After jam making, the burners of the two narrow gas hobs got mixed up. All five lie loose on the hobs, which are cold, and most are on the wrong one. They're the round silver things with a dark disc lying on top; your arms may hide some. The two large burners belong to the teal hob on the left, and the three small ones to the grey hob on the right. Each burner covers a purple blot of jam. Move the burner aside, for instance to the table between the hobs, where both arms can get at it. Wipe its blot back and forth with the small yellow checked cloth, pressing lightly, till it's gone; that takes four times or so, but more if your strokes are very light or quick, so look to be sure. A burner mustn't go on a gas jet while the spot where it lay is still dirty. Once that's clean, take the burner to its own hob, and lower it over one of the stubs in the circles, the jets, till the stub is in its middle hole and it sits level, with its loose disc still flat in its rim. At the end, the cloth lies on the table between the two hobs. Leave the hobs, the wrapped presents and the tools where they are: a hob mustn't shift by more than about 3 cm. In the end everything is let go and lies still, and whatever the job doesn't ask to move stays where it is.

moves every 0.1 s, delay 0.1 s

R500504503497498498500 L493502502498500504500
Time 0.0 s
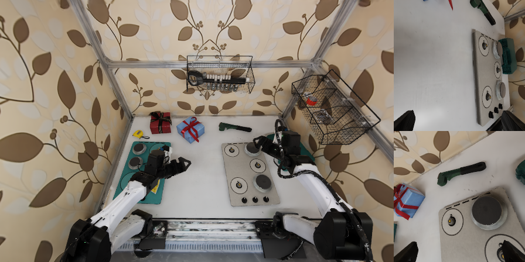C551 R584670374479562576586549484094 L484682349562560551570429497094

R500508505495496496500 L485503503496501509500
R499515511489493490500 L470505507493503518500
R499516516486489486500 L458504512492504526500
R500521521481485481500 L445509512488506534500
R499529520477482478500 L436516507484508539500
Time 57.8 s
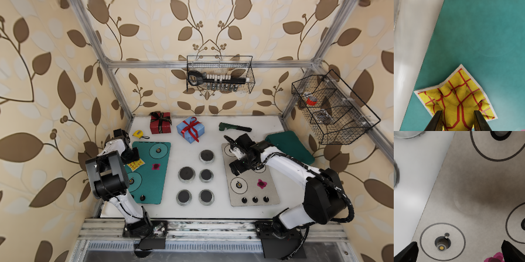C551 R557694351493598519589497545093 L408705369494598520594498535034

L524512493494500500490
L532512491494500499490
L516512490494498498490
L497512489494498497490
L480512490494497497490
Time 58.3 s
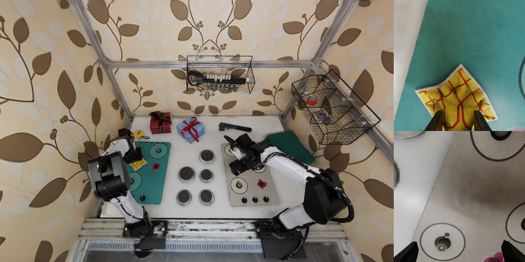C551 R557694351493598519589497545093 L412705370492597521595501532034

L471512491494497498490
L487512493494498499490
L507512494494500500490
L523512493494500500490
L531512492494500500490
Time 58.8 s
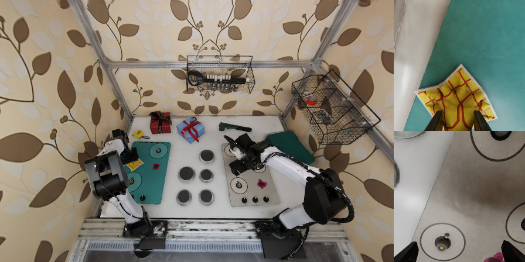C551 R557694351493598519589497545093 L408705369493598520594500535034

L516512491494499498490
L497512490494498497490
L480512490494497497490
L471512491494497497490
L487512493494498499490
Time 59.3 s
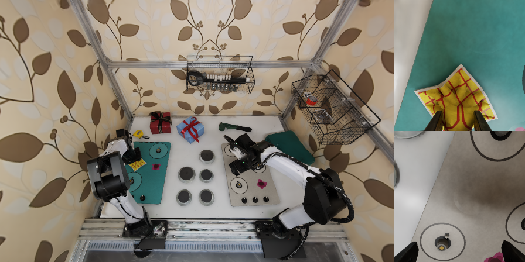C551 R557694351493598519589497545093 L410705369494598521594499534034

L507512494494500500490
L514499494494504500490
L512486493495507500490
L518476491496509499490
L523466493498511499490
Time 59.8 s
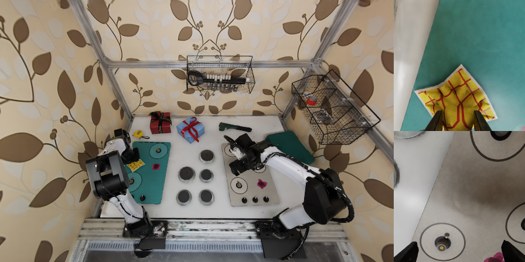C551 R557694351493598519589497545093 L409704368494598517595500532034

L541471496500514500490
L555481495500516500490
L563494492499516500490
L562503488497514499490
L545505489497509500490
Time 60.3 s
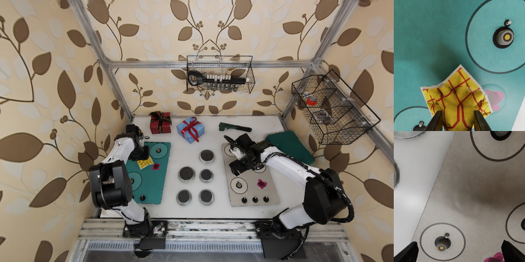C551 R557694351493598519589497545093 L429695367498598521600500509034

L531503493498505500490
L514501496
L505500497
L500501498499497501490
L500501498499497501490
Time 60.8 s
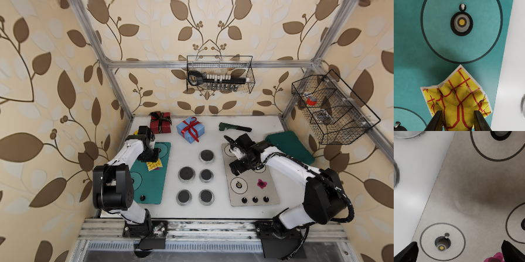C551 R557694351493598519589497545093 L439696365500598520600500500034

L500501498499497501490
L500501498
L499501498
L499501498
L499501498
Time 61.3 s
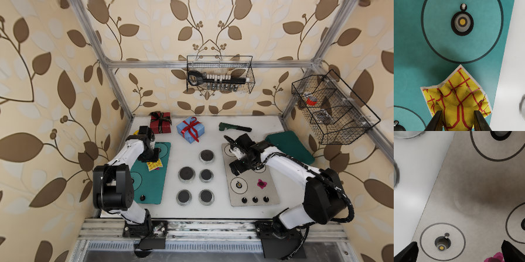C551 R557694351493598519589497545093 L440696365500598520600500502034

hold
hold
hold
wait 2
L500508500
L500516500499501499490
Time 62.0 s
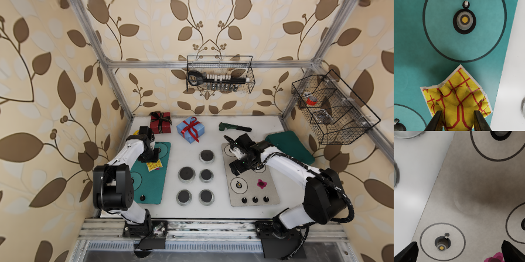C551 R557694351493598519589497545093 L439696364499598519600501503034

L499524501498501499490
L499528504
L499529506
L499527505499501499490
L510517506
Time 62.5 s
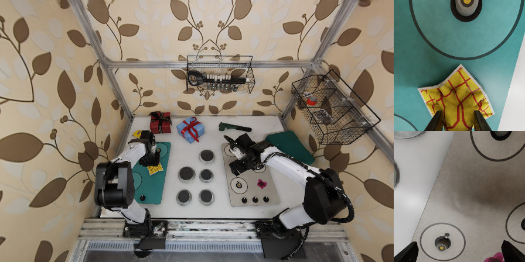C551 R557694351493598519589497545093 L439704362499599516600501503034

L521511505
L509511502
L493511501
L477511498498499497490
L470511497498500498490
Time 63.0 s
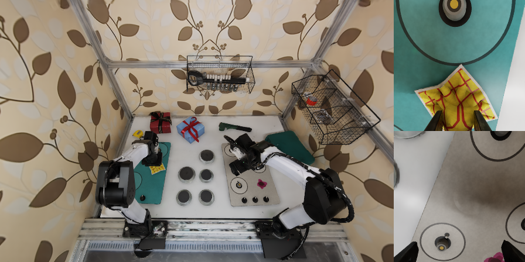C551 R557694351493598519589497545093 L441705364499598519600501502034

L486511495
L506511494497502501490
L522510493496502501490
L530510492496502500490
L513511492496500498490
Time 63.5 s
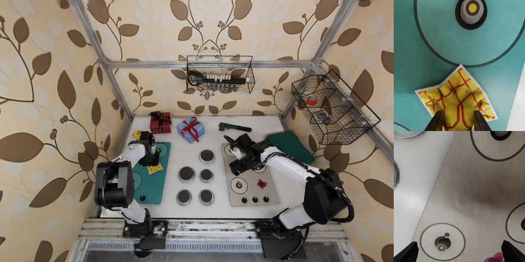C551 R557694351493598519589497545093 L439705364498598520600502502034

L493511492496499497490
L478511492496499497490
L470511492495500498490
L485511491495501500490
L505510491495502501490
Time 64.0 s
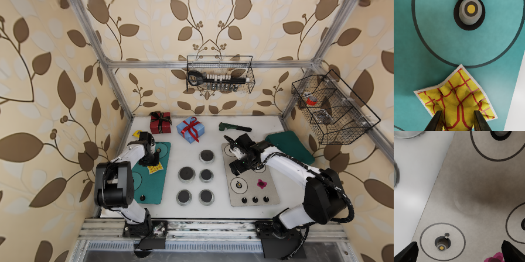C551 R557694351493598519589497545093 L437705364501598521600499504034

L522510491495502501490
L530510491495502500490
L514511492495500498490
L493511492495499497490
L477511492495499497490
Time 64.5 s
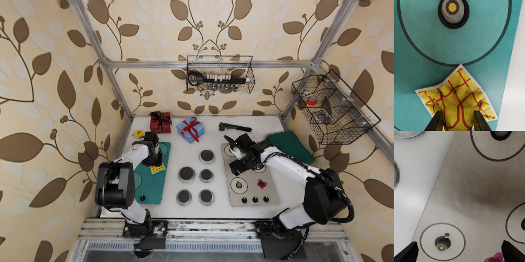C551 R557694351493598519589497545093 L442705364498598521600502501034

L470511493495500498490
L487511493495501500490
L508510493495503500490
L524510493495503500490
L531510493496502500490
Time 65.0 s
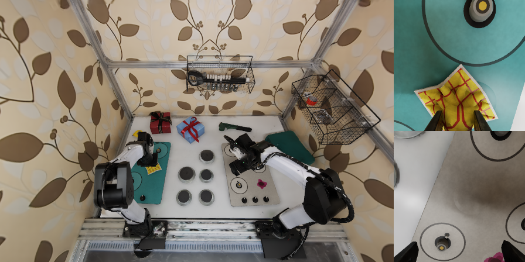C551 R557694351493598519589497545093 L437705364498598520600501504034

L516511493496501498490
L495511493495499497490
L478511493495498497490
L470511494495499497490
L487511494495501499490
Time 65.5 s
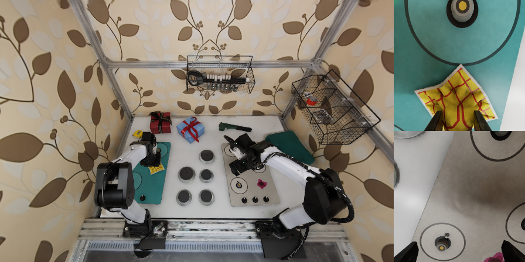C551 R557694351493598519589497545093 L439705364499598521600500504034

L509510494495503499490
L515495494496508500490
L514480494496511499490
L525472493497514498490
L534465497500516498490
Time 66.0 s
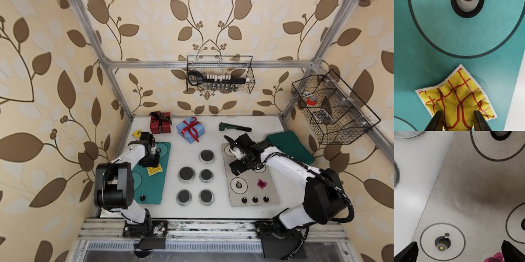C551 R557694351493598519589497545093 L439703361498599517600502499033

L554474496502520498490
L565487492501521498490
L556496492500517498490
L542499495500511498490
L521499500500504498490
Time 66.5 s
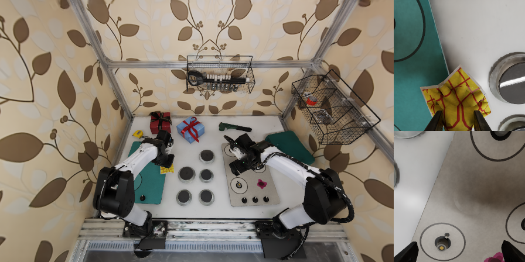C551 R557694351494598519589497545093 L461696358504598518596501472033

L509498504
L503498505
L503498505
L503498505
L503498505
L502499505
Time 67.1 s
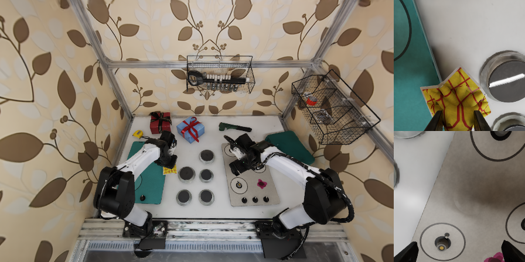C551 R557694351494598519589497545093 L463696358505598518596501470033

L502500504
L501502502
L501502501
hold
hold
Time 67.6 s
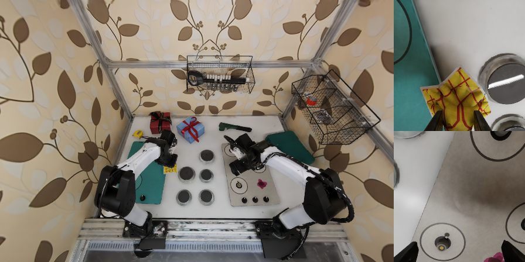C551 R557694351494598519589497545093 L464696359505598518596500470033

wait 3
L505500506501501500490
L511500513501502500490
L523499526501505500490
L533499535500507500490
L540501542500508500490
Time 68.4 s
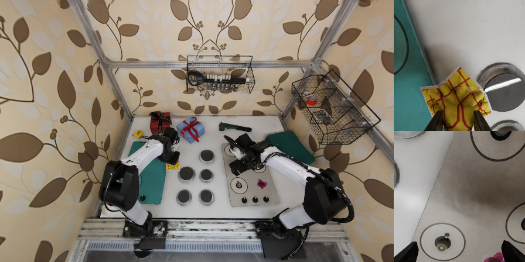C551 R557694351494598519589497545093 L467696362506598518595500469033

L541504543500509501490
L534516533499506501490
L526527524498505501490
L514535510498503501490
L508537506
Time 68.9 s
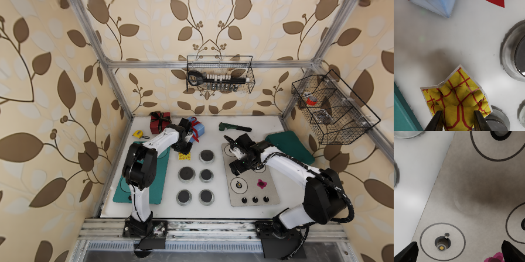C551 R557694351494598519589497545093 L483701380508598517592500460033

L505529503
L503525500
L502517499
L502512498
L501508497
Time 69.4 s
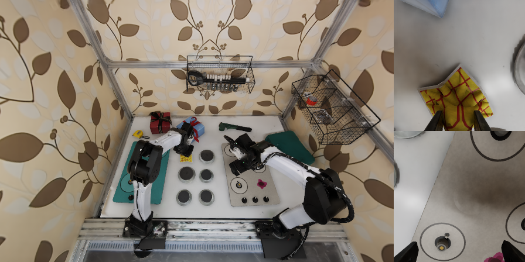C551 R557694351494598519589497545093 L484709382508598518592500460033

L501508495
L500508494
L500508494
L499507495
L500504497
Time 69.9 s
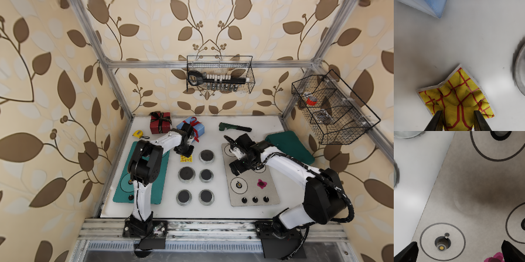C551 R557694351494598519589497545093 L484710382508598518591500460033

L500502498
L500501499
hold
L500501499500500501530
L500501499500500501530
L500501499500500501526
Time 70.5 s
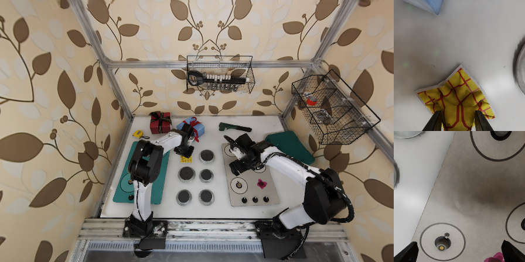C551 R557694351494598519589497545093 L484711381508598518591500459049

hold
L498499502
L498500501
R492500504501497501500 L498491501500497500500
R483501507501495502500 L498483501500495500500
R465501516503490503500 L492468501500492500500
R447499524505485505500 L487454503501489500500
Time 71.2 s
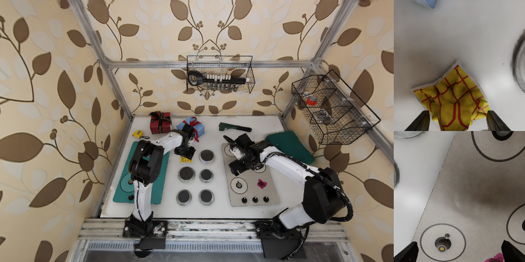C551 R556695351494598518589497546093 L485711380508598516592499460062

R430497532507480507500 L471450503502486500500
R422496536508478508500 L456450501503484499500
R418497537508477509500 L434459500503481500500
R417498536508476509500 L423470498502480500500
R418498535507475509500 L419481493500480501500
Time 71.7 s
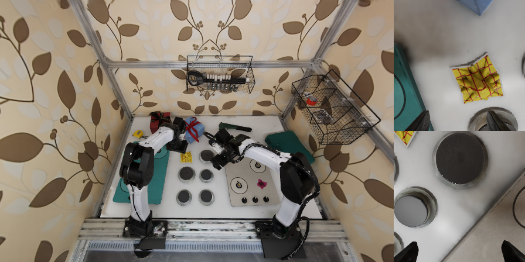C551 R530695363483596521575499566093 L471699382505598518597499476062

R418498534507475508500 L420485491500481501500
R418499532507474508500 L431485493501485500500
R420500528506474507500 L439483494502488500500
R432506521504479505500 L456483496503492500500
R443511515501484503500 L469484495503495500500
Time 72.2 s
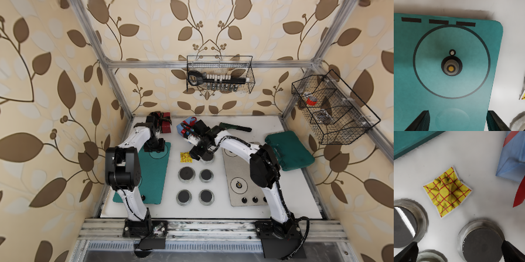C551 R500695378467591524555497584093 L443697381500599517600500501062

R465519505499490500500 L485485496
R481523499498494499500 L493486496
R494519493497496498500 L497487497
R496511495498497499500 L498487497
R496508496498497500500 L498487497
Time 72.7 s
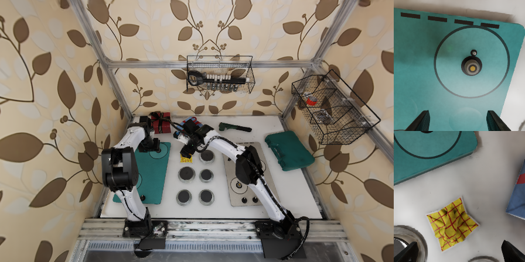C551 R486699383463590522544496590093 L436696381499599517600500506062

R496508496498498500500 L498487497
R495508496 L498488497
R495508497 L498493498
R495506497 L499498499
R496502498 L500502499
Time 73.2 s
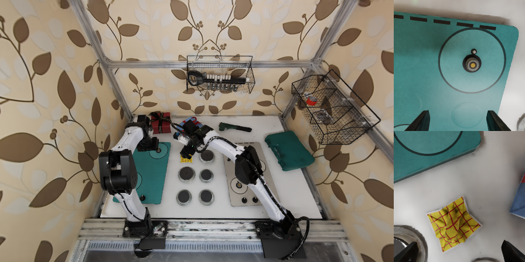C551 R486701383463591521544497590093 L435693380499598520600500506062

R497498499 L501502500
R498497500
R499498501
R500498501
R500498501
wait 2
R497506499501500500469
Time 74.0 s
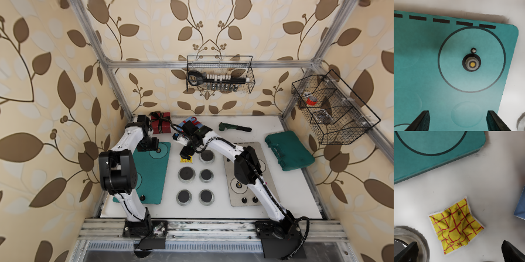C551 R485701382462591520543498590093 L435693380499598520600500506062

R494513498501500500469
R493523497501500500483
R494533496
R498534498
R500529502
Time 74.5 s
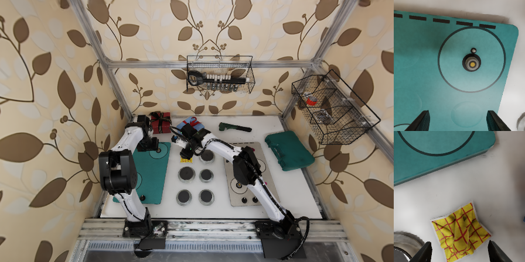C551 R482705381461590520541498591063 L435693380499598520600500506062

R501519503
R501513503
R502510503
R503510502
R504511501
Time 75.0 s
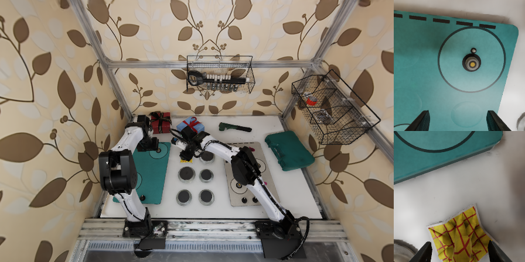C551 R481709381461590520541497591063 L435693380499598520600500506062

R504511501
R504510500
R504508500
R503505501
R501501501
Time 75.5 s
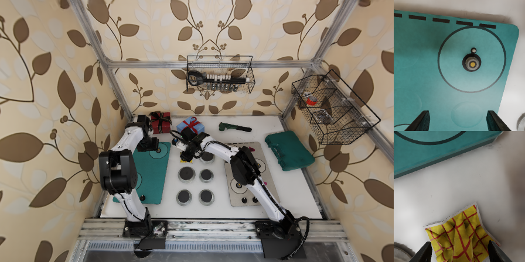C551 R482712381462590520542497591063 L435693380499598519600500506062

hold
hold
hold
hold
R500499500500499500460
R500499500500499500460
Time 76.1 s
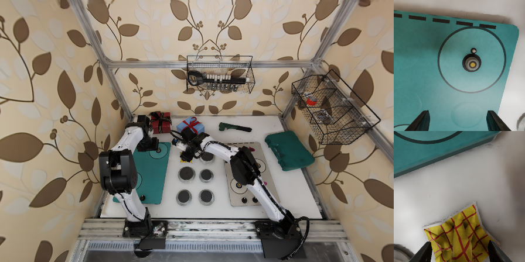C551 R482712381462590521542497591053 L435693380499598519600500506062

R500499500500499500460
R500499500500499500477
R500499500500500500482
R500499500500500500483
R500499500500500500483
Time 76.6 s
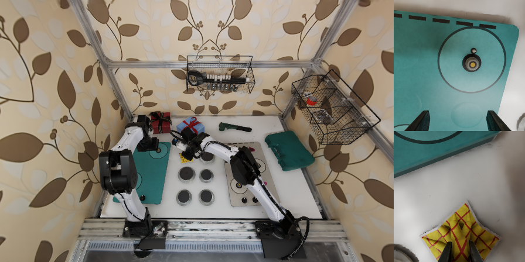C551 R482712381462590521542497591018 L435693380499598519600500506062

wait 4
R500491500500502500490
R500483500500504500490
R501465501500509501490
R502450502501513501490
R513446503501515501490
R523446502501516501490
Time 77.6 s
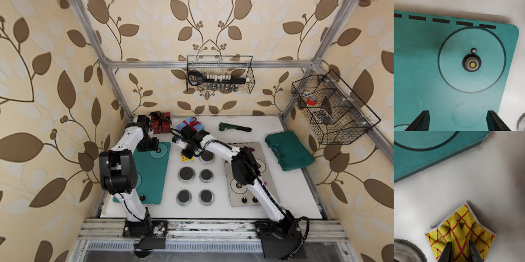C551 R483707382465591522549498587018 L435693380499598519600500506062

R544456502501518501490
R559464505502521502490
R573472512504524502490
R574474520506525504490
R572475521508525505490
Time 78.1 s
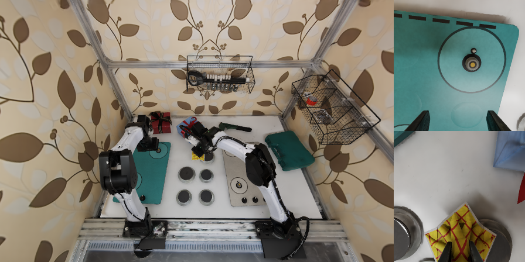C551 R504700380474593524567499574018 L435693380499598519600500506062

R570476520508525505490
R569476518509524505490
R570477518509524504490
R572479517508524503490
R573480517508524503490
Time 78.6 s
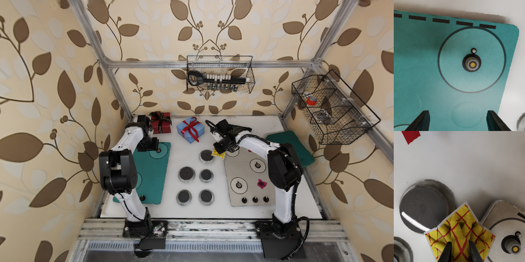C551 R535698384483593533587498550018 L435693380499598519600500506062

R574481515507524502490
R574483513507523502490
R573483513507523501490
R573484512507523501490
R564486511506518500490
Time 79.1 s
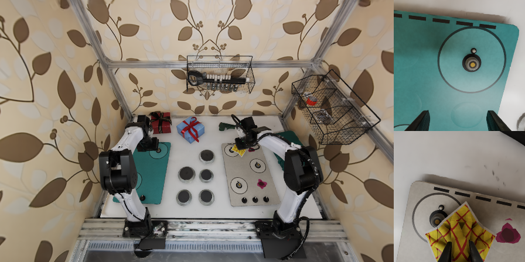C551 R567697389494592538598498520018 L435693380499598519600500506062

R555488509506513500490
R535493506506506500490
R520497503506502500490
R506495502505499500490
R500490504506498500490
